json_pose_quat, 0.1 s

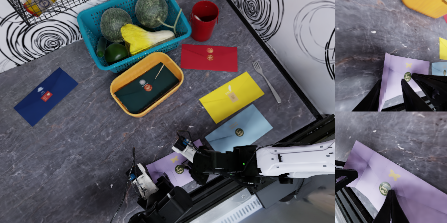R 143 -60 17, 30 53 -80, 48 -80 -35, 0. L 142 34 44, 48 -29 -83, 11 -92 39, 43. Camera 138 11 743, 26 -14 -96, -48 -88 0
{"right": {"position": [0.143, -0.060, 0.017], "rotation": [0.237, -0.926, -0.204, -0.213], "gripper": 0.000}, "left": {"position": [0.142, 0.034, 0.044], "rotation": [0.178, 0.950, 0.103, 0.235], "gripper": 0.043}}

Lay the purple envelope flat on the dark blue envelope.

{"right": {"position": [0.132, -0.079, -0.003], "rotation": [0.203, -0.939, -0.207, -0.183]}, "left": {"position": [0.142, 0.026, 0.055], "rotation": [0.202, 0.946, 0.084, 0.238], "gripper": 0.042}}
